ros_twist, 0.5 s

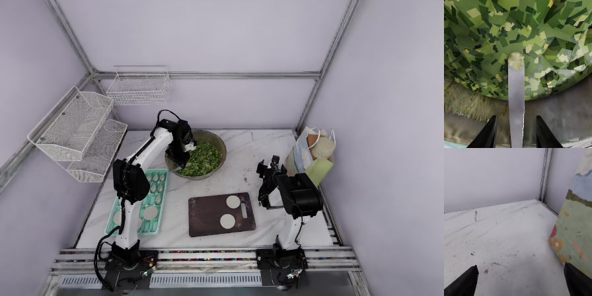R 412 -328 83, 92 -33 -19, -33 -94 2, 93. L 387 138 124, -3 1 -100, -64 -77 1, 37. Camera -131 -60 876, 64 -1 -77, -1 -100 0

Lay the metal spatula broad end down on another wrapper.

right_twist: {linear: {x: 0.000, y: 0.000, z: 0.000}, angular: {x: 0.00, y: 0.00, z: 0.00}}
right_gripper: {position: 0.093}
left_twist: {linear: {x: -0.002, y: 0.000, z: -0.027}, angular: {x: 0.01, y: 0.00, z: 0.00}}
left_gripper: {position: 0.035}
